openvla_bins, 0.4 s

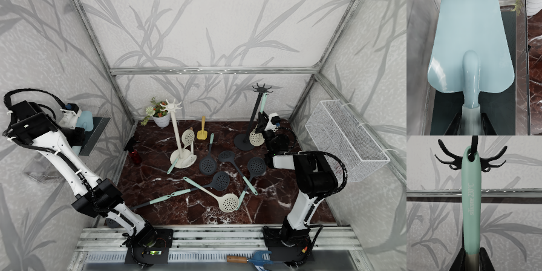R 295 -108 840, -22 -94 25, 97 -19 13, 15. L -489 5 658, -17 4 98, 98 9 17, 20. Camera 869, -1 -64 -77

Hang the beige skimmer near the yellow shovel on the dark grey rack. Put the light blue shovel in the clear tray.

128 128 128 128 128 128 0 128 127 128 128 128 127 0
